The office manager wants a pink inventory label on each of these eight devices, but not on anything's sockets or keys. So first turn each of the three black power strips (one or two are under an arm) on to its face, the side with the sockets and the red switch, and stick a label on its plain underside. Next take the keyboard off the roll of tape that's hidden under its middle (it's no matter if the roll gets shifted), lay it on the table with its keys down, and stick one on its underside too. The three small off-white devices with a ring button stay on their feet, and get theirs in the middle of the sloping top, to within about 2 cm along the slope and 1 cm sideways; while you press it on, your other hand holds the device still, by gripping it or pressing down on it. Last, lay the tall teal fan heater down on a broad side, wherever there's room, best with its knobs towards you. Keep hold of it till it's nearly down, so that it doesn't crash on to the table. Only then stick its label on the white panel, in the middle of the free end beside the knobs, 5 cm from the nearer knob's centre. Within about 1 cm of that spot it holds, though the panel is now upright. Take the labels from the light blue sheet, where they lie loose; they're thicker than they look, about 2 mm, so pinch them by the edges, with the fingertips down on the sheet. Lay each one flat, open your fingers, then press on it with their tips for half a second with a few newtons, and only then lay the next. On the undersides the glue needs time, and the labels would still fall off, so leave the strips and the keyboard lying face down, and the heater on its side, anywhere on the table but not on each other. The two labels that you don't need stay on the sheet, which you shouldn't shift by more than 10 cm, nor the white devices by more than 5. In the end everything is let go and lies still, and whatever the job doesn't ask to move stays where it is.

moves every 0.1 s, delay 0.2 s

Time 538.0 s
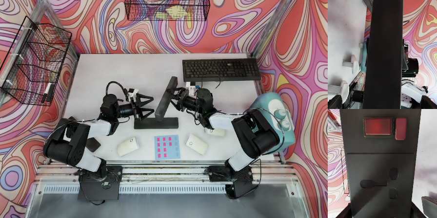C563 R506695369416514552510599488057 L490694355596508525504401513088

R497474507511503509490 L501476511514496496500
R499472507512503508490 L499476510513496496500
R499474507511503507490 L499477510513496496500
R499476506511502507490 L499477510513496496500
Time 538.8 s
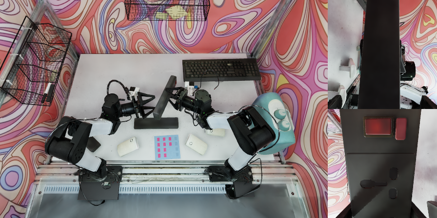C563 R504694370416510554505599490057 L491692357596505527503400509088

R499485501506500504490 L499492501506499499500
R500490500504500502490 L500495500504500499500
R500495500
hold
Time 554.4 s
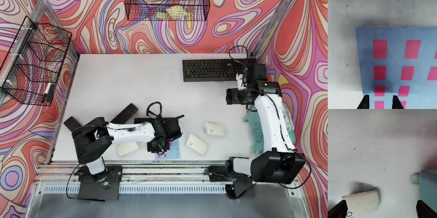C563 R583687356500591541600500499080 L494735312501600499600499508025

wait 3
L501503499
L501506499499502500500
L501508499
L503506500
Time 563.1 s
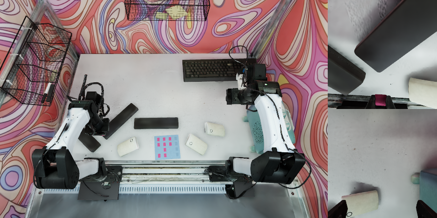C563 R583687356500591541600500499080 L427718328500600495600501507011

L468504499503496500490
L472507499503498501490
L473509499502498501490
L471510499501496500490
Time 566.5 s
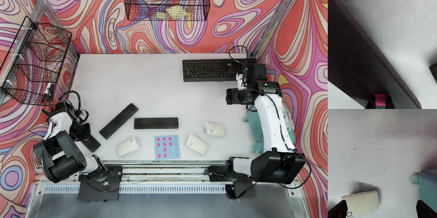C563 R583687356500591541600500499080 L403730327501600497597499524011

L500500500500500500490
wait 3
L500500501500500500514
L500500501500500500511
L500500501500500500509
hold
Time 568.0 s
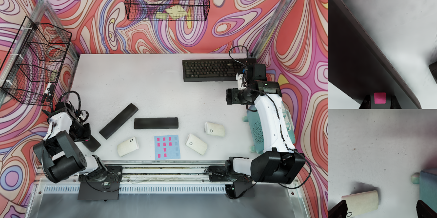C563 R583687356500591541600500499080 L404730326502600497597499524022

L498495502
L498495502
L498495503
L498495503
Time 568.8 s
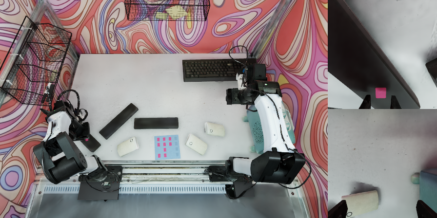C563 R583687356500591541600500499080 L403728327502600498597499524022

L500500500500500500479
L500501500500500501479
L500502500500500500494
hold
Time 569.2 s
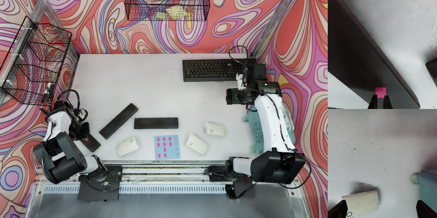C563 R583687356500591541600500499080 L403728327502600498597499524003

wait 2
L500509499
L500514498
L501518496
L502517496
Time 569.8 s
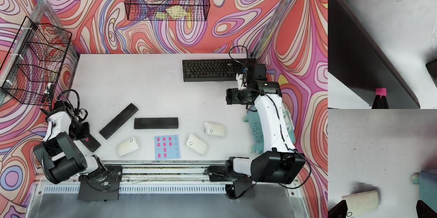C563 R583687356500591541600500499080 L403728327501600498597499524000

L501514498
L502513497
L502512497
L502512497
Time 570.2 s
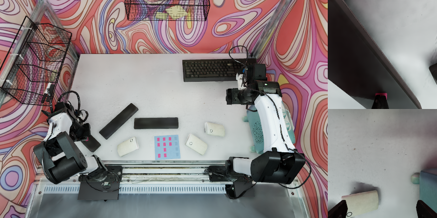C563 R583687356500591541600500499080 L403730327501600499597499524000

L502511497
L502511497
L502511497
L502510497
L502510497
L502510497
L502509497
L502509497
L502509497
L502509497
L502509497
L502508497
L500500500500500500500
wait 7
L500491501
L501482501
L513472499499502499500
L527466496497504498500
L541472491494505497524
L548481487492504496524
L545488484490502495516
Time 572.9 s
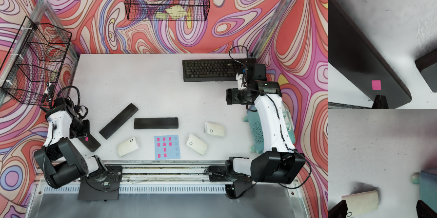C563 R583687356500591541600500499080 L406722329500600502598500520004

L544490485491501496500
L544490488492501496500
L547490489493501496500
L533492490494498496500
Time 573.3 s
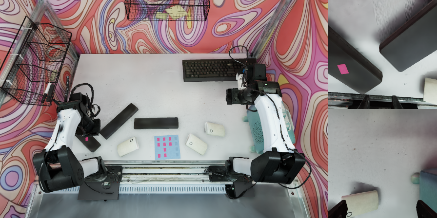C563 R583687356500591541600500499080 L420718327502600495599499510023

L533492490494498497500
L536492490493499497500
L545492490492502497500
L533494490492499497500
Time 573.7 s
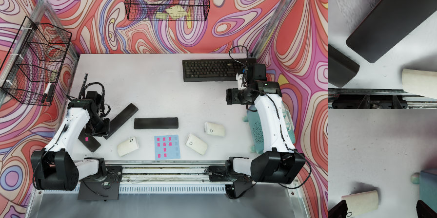C563 R583687356500591541600500499080 L432715326504600492600497505023

L531495490492498498500
L534494489492499498500
L543492489491502498500
L532494490492500498500
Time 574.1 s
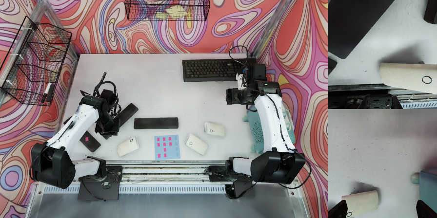C563 R583687356500591541600500499080 L444713325506599488600494500023

L531495490492499499500
L534495489492500499500
L542494489492503499500
L532495490493501499500
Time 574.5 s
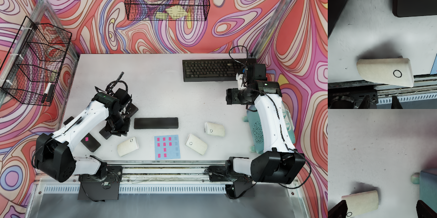C563 R583687356500591541600500499080 L455711324507598484600492495023

L530500489494498500500
L533504488496497501500
L541507489497498502500
L532506492498498501500
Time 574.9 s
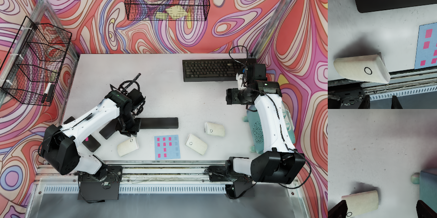C563 R583687356500591541600500499080 L467710322508598480599490490023

L530511494501494502500
L531516493503492503500
L537522492505492504500
L528519495504493504500
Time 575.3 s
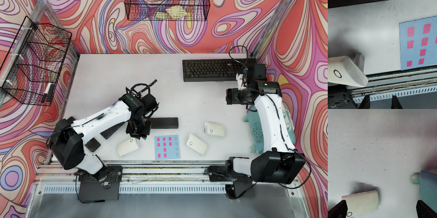C563 R583687356500591541600500499080 L478713319507598480599491489023

L526520499507491504500
L527522499509490505500
L531528498510490506500
L524522497508492505500
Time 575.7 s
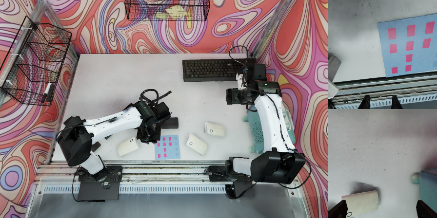C563 R583687356500591541600500499080 L488718316506599484599493493023

L521521501508491504500
L518519503508492503500
L517521502508493504500
L515521500506494504500
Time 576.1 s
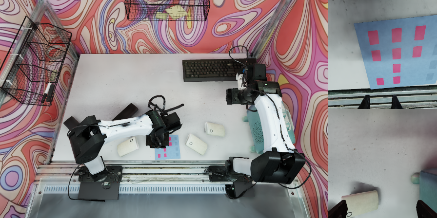C563 R583687356500591541600500499080 L496725313503600491600497497023

L511515501505495503500
L507513503504495503500
L503512503504496503500
L501513501503497503500
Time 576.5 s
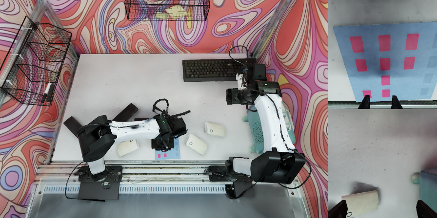C563 R583687356500591541600500499080 L500731313502600496600498501023

L500514500502498503500
L498515499502499503500
L496517498502499504500
L494516497501499505500
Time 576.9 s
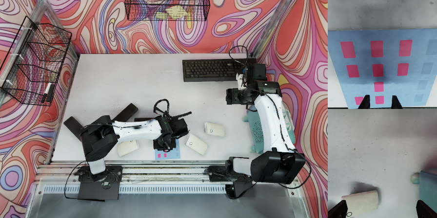C563 R583687356500591541600500499080 L502732314503600498600497503023

L493514497501499505500
L492512497501499505500
L491510497501499505500
L490510496500499506500
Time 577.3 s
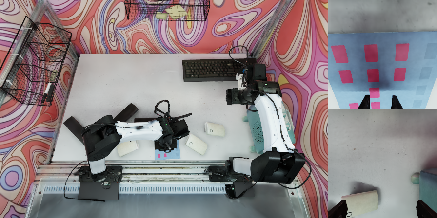C563 R583687356500591541600500499080 L504734314504600499600496503023

L490509496500499506500
L491508497500500505500
L492505498500500504500
L495502499
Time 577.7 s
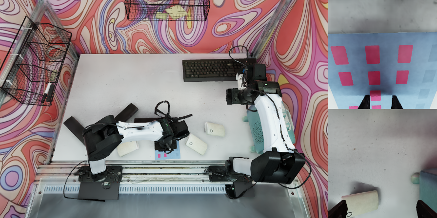C563 R583687356500591541600500499080 L503736314502600499600498504023

L498501499
hold
hold
hold
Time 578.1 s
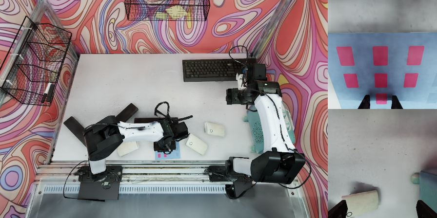C563 R583687356500591541600500499080 L501737314499600500600501504023

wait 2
L501500499
L500503498
L500505498
L500506499
L501507500
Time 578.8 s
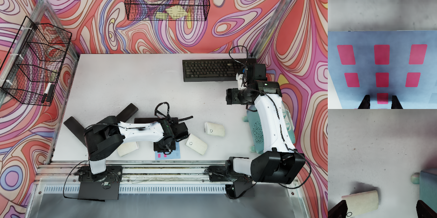C563 R583687356500591541600500499080 L501737313499600499600501504023

L501506500
L501506500
L501506500
L501506500
L501506500
L501505500500500499492
L501505500500500499492
L500505500500500500495
L499505500
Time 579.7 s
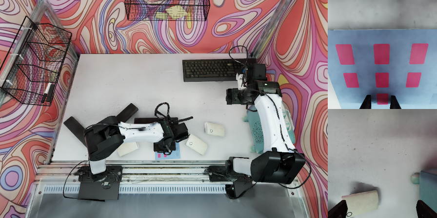C563 R583687356500591541600500499080 L501737313499600499600501504019

L499505500
L499505500
L499503500500499500484
L498502500500499500484
L498503500499499500491
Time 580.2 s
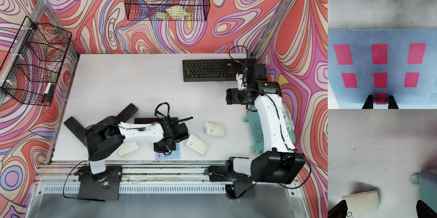C563 R583687356500591541600500499080 L502737313500600500600500504014

L498503500499500500491
L498503500499500500491
L498503499
L498503499
L499502499
L498502499
L500500500
L500500500500500500490
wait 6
L499491501
L499481502
L492469513
L486456524
L480455534
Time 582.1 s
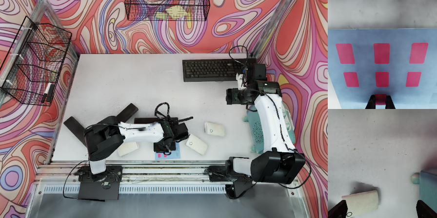C563 R583687356500591541600500499080 L501737313498600499600502504011

L475460537501501497490
L472469535501503499490
L481477523500504499490
L482477522501505498490
